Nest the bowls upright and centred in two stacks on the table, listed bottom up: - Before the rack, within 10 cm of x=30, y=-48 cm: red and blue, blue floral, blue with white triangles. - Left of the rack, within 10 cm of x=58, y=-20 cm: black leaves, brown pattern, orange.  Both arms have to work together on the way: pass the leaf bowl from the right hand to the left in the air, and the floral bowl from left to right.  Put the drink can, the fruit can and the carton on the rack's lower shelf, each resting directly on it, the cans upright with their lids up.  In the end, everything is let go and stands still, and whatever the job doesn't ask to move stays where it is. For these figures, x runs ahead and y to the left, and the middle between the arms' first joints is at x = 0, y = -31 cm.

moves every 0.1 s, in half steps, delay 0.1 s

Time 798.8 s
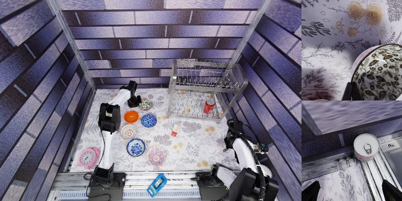C550 R637693306575562478471502404093 L473708407524594523594472517003

R531500457488512488500
R527502462487510490500
R521504461487510492500
R516504464487508492500
R513504470489508494500
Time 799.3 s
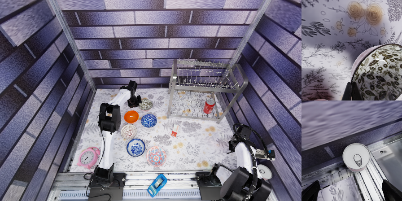C550 R643693299575558470462501407093 L473708407524594523594472517003

R511504469489508494500
R511504469489508494500
R509506469489508494500
R509504471489508494500
R506504477490506496500
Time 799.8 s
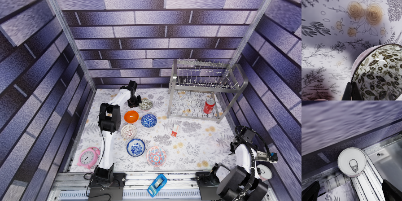C550 R645694296575557467459501409093 L473708407524594523594472517003

R503502482490504496500
R501504484490502498500
R499504484490502498500
R499504484490502498500
R497506483490504498500
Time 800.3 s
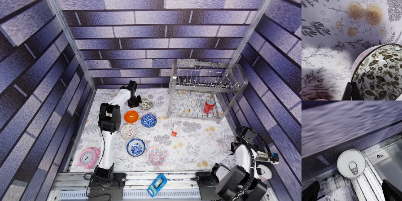C550 R646693295576556466458501409093 L473708407524594523594472517003

R498504486492504499500
R500502490494502499500
R499502494
hold
hold
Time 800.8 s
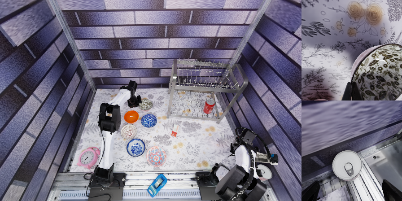C550 R645694293575554463457498410093 L473708407524594523594472517003

hold
hold
R516510511507498495500 L498502498500500500535
R535518520511498492500 L498502498500500500535
R542530517511498492500 L500500500500500500524
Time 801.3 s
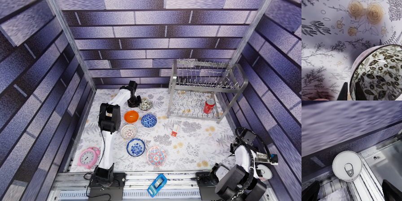C550 R646695293576553463457499410093 L473708407524594522594472517025

R544532515511496494500
R542532515511492494500
R540532515511492494500 L501498504
R538534514509492495500 L501498504
R537534512509492497500 L501498504
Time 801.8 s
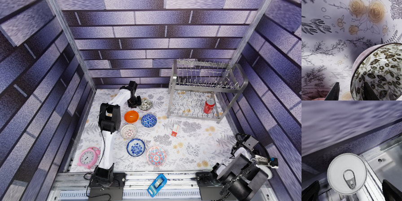C550 R652704291576552461455498411093 L473709407524595522594472517037

R533532509508492499500 L499498504
R529528509508492499500 L499498504
R524524512509492497500
R520514515509492497500
R518512515509492497500
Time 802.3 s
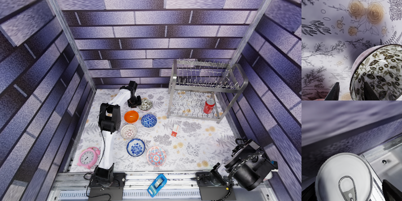C550 R655710289575553460455496411093 L473709407524594523594472517037

R518510513509494497500
R515516509508494501500
R513518508506494501500
R513516508506494501500
R511514510506494501500
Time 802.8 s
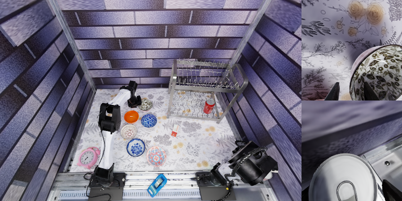C550 R657713288574553459455495411093 L473709407524594523594472517037

R510508512508494499500
R510504514508494499500
R508504513508494499500
R506506513508494501500
R506506513508494501500
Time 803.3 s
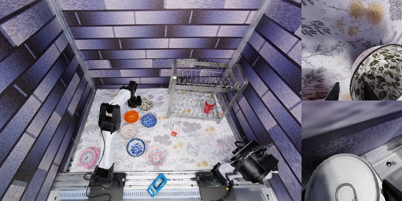C550 R657713288575553460455496411093 L473709407524594522594472517037

R504506513506494501500
R504504511506496501500
R503502507
R501500504
hold
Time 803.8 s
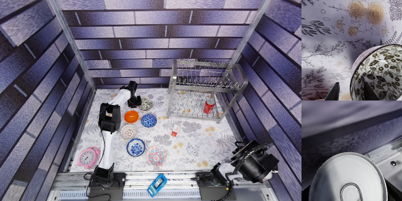C550 R658714289575555463457498410093 L473709407524594522594472517037

hold
hold
hold
R502498500500500498460
R502498500500500498460
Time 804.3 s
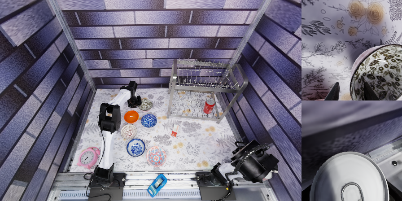C550 R658714289575555463457498410085 L473709407524594522594472517037

R502498500500500498460
R500498500500500498460
R500498500500500498460
R500498500500500498460
R487492494495502505490 L495474491
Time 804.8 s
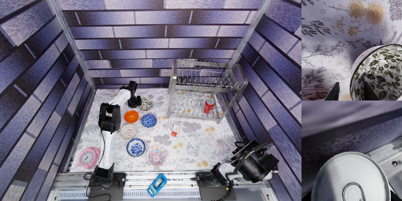C550 R658714289575555464457498410075 L473709407524594522594472517037

R474484488490502511490 L490448484500502498500
R470472487490502511490 L478430464502506498500
R475462490493504507490 L467412452509512497500
R485462495493504503490 L469412454511512496500
R489460502496502499490 L470430446511514496500
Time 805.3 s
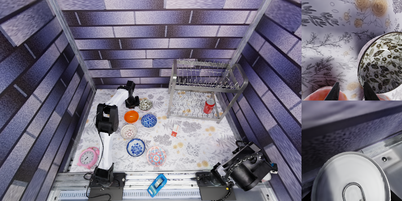C550 R653712288572559463458493409075 L468702401524595521595473515037

R491458507497502495490 L472456439507516495500
R489452508497502493490 L468476422503518496500
R497456506497504491490 L480476448505514497500
R492454509498502489490 L481470452509512495500
R487456516498500489490 L480470448509514495500
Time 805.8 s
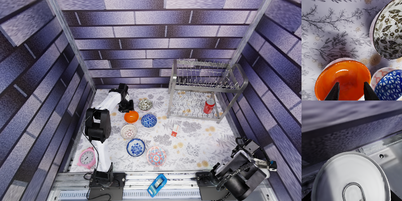C550 R650709289572560465461493408075 L461699388525595519596473509037

R482452523500496488490 L473476431505514497500
R491454517500500488490 L478472450507510497500
R486454522500498486490 L478474450507510495500
R481454531500494486490 L479478440505512495500
R474450544502490486490 L472482424501512494500
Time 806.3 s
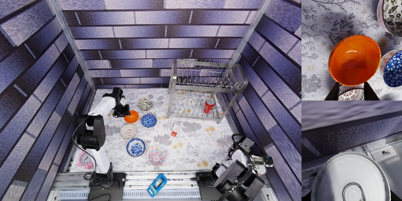C550 R645706295575559471468495405075 L455698376526595517596473503037

R485452532504496487490 L479480444503510494500
R482450536505496485490 L481478444503510494500
R474450544507492483490 L478482438503512494500
R468448560509484483490 L472484424501512496500
R467446564511484482490 L473482431503510496500
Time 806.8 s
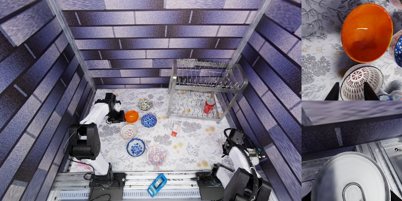C550 R639702306580558485482500402075 L448697364527595516596473499037

R466448561511486484490 L481480442503512496500
R465448563511486484490 L484484449503512494500
R479452541509494483490 L492488462501510494500
R479452541511494484490 L497490469501508494500
R476452545511492484490 L502488474501506494500
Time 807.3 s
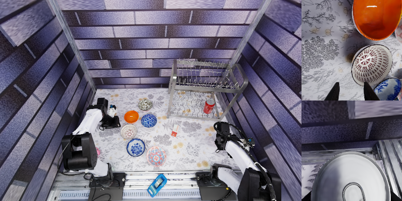C550 R631698320582557503498508400075 L442695354528595516596473495037

R467448564511484484490 L501488472503506494500
R478452549511490484490 L502486478503504494500
R478450549511490484490 L505488485501504494500
R473450554511488484490 L509488493
R464448569513482484490 L509490493
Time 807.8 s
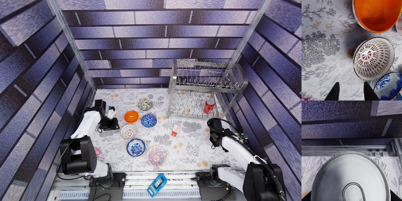C550 R623695332582555517511514402075 L441695350528595516596473493037

R475450555511488484490 L509490495
R475450555513486484490 L509490497
R470450560513484484490 L506490499
R460446572515480484490 L504490501
R455444578513478484490 L502492502
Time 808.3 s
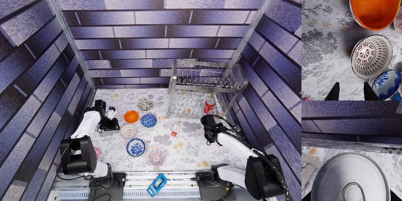C550 R615692344579553531525519405075 L442694349531594514595470493037

R459444574511478482490 L501492504
R465448563509482481490 L499494504
R475452551509486483490 L499494504
R479454543509488483490 L499496504
R484454538509490485490 L499496504
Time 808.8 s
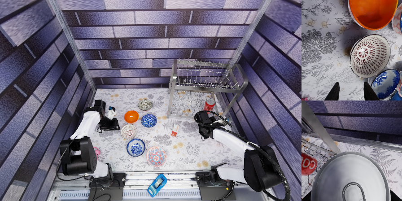C550 R607689354575551543538521410075 L442694350531594515595470492037

R484456536509492485490
R487456532508494487490
R489458529508496487490
R490460527508496487490
R490460527508498487490
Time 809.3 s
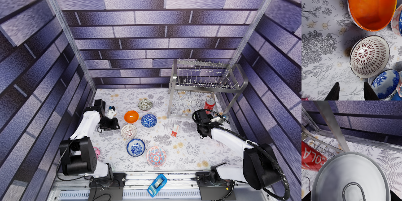C550 R604688359573549548544521413075 L442693350531594516595470492037

R490462527508498487490
R492460523508498489490
R497462516508500489490
R500462512508502489490
R500464510508502489490
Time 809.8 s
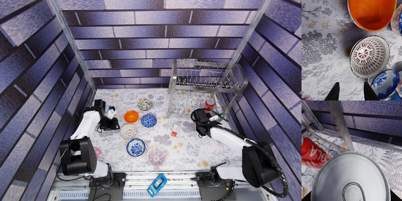C550 R602687361572548550546521414075 L442693350531594516595470492037

R500464510508504489490
R500464510508504491490
R503468509508504491490
R504482501503504492490
R505494497
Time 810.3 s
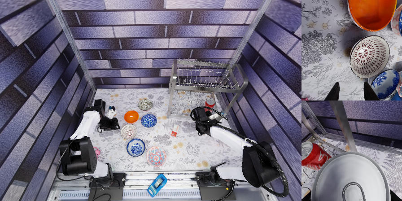C550 R602683363573544552546523414075 L442693350531594516595470492037

R503500496
hold
hold
hold
hold
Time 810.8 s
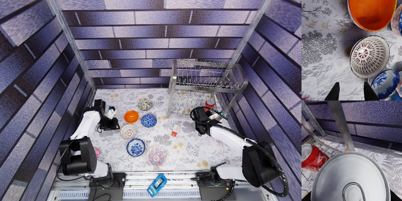C550 R603683362575543551546521414075 L442693350531594516595470492037

R480500525502490502490 L501508504502498502500
R460496548504482503490 L502512511504498503500
R449494565506476503490 L502516514
R439496577502470502490 L504524511504498501500
R436502583498466502490 L507532507
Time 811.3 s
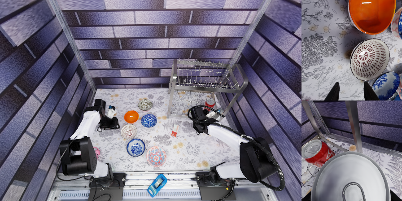C550 R598682368572541556553519417075 L442693352530593519595471492037

R433508586494464501490 L508538503
R434516591488462502490 L510540504
R440520594486462502490 L511544506
R448516581487466504490 L510544504
R454520580485468504490 L510550504
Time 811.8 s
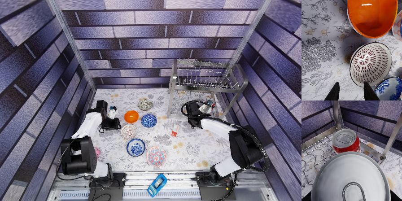C550 R589686382564544563566509426075 L443697353530593520595471491037

R456524582483470503490 L510552502
R462518569489476504490 L508544499
R467526566491480507490 L508544499494500501500
R473526556493482507490 L508542501
R474526561493484507490 L509546497494500501500
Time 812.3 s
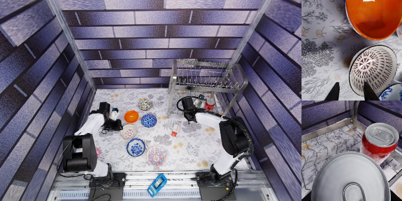C550 R582690393557550565575499434075 L445702354531593520595471491037

R480518545497488508490 L505538493494498501500
R487520530499490508490 L503534494494498501500
R491522521501492508490 L503530496
R493528519503492509490 L503532494494498501500
R493530517502494511490 L504532490494498501500
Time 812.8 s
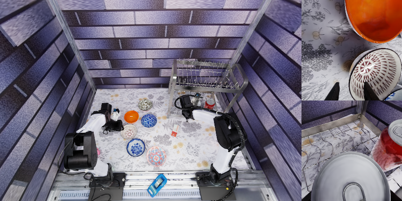C550 R580695398555552565578495438075 L446705354531593519595470491037

R493528515502494511490 L504532490494498501500
R496528512500494510490 L504530490494500501500
R496528512500494510490 L504530490494500501500
R496530510501494508490 L504530490494500501500
R496528510501494508490 L502530490492500501500
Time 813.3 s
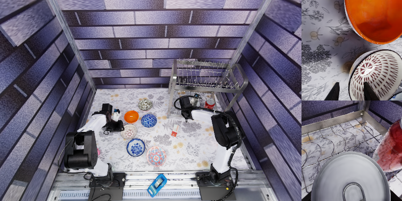C550 R580698399555553565579495438075 L447707354531593519595470491037

R495524507501494508490 L502528490492498501500
R497520506501496508490 L502524490494498501500
R497518504500496510490 L502522490
R497516504500496510490 L502520490
R497516504500496510490 L502520490
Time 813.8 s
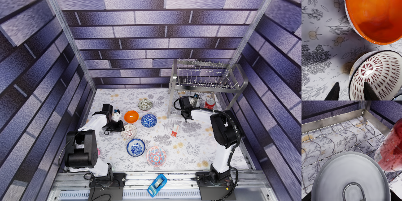C550 R579699400555553565579494439075 L447708354531593518595470492037

R497516504501496508490 L499516492
R498514502501496508490 L499512496
R498512502501498506490 L498508498
R498506502
hold
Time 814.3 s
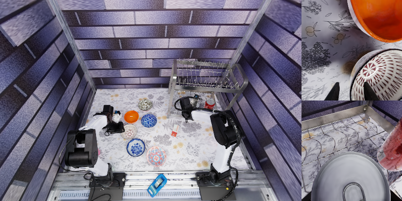C550 R579701400551555566580497440075 L447710353530594517595471493037

hold
hold
hold
hold
R502500498500500500520 L500500498498500500463
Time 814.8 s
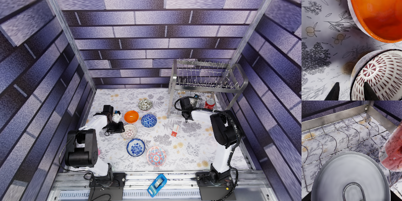C550 R579701400551555566580498440075 L447710353530594517595471493037

R502500498500500498520 L500500498498500500463
R502500498500500498518 L500500498500500500484
R503504494
R503506492494500497500
R503506492494500497500
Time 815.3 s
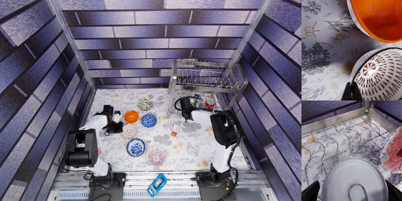C550 R579700401551554567580500440093 L447710353531594517595470493004

R495500471491500494500 L493478491496502499496
R486494451489502494500 L487454482492502499496
R474486439490502496500 L482428487500498498496
R459470439494500499500 L478406498513496496496
R452462437495494505500 L499398508521486495496
R454466434493492507500 L521402509521480493496
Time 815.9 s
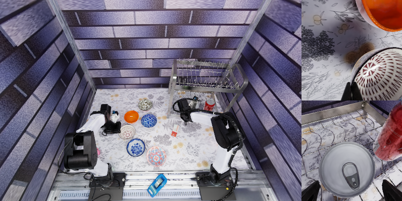C550 R574699393551556565580495441093 L444703350529595515596471497004

R461468431490492509493 L544412528513474494496
R463470431490490511493 L557420546505468493496
R468474438490490511495 L555426560503468492496
R464486437490488513493 L551432571501464494496
R455496438490488513494 L547440573497462493496
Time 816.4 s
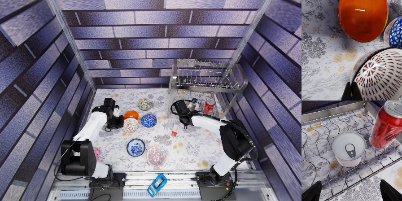C550 R569692382546560566583497445084 L452691356526594521595472510004

R448504435488488512500 L550440575497462495496
R446514434488490510495 L550442581501462496496
R446520436488492510495 L549446583503460496496
R448528437489494508500 L547450587505460497496
R465520452491496507500 L530460562505470497496
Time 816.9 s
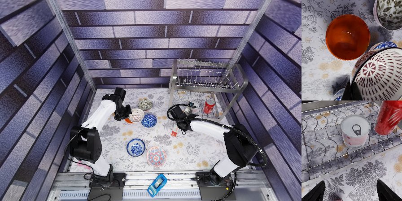C550 R559693372539564566587498451077 L462685370520596522592474530004

R465524454491498507500 L530468566507470495496
R461528451489498506500 L531472572507470497496
R451534443489496506500 L542474592509468497496
R461532455489496502500 L535474573511476496496
R465536456488496502494 L531482570511474496496
